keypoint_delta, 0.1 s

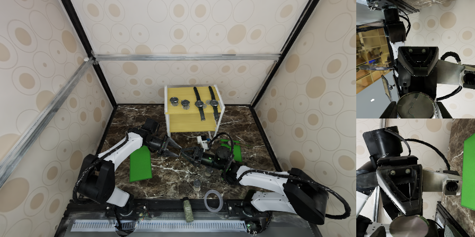R 33 651 322, -94 5 33, 9 99 13, 58. L 4 647 327, 94 22 -27, 31 -15 94, 39. Camera 876, 1 77 64, 100 -1 0

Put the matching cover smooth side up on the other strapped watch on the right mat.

R496498500502499501499490502 L500500500499501496501499504
